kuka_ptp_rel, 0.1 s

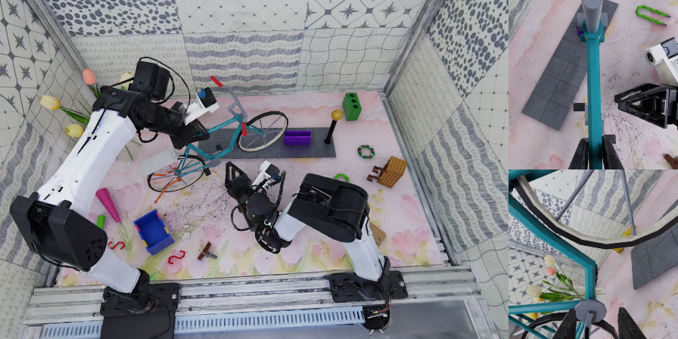R joints 59 120 42 82 39 68, 323 48 135, 93 37 3, 15 -31 -94, 32. L joints -19 93 95 -61 26 43, 352 114 264, 27 -57 -78, -92 -39 -4, 10. Camera -117 2 858, 51 -2 -86, -5 -100 -1

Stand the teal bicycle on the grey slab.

R: PTP_REL {A1 -0.59, A2 0.18, A3 1.35, A4 -1.04, A5 -0.87, A6 0.06}
R: GRIP(30.8)
L: PTP_REL {A1 0.00, A2 -0.09, A3 0.12, A4 -0.09, A5 -0.18, A6 0.06}
L: GRIP(0.0)
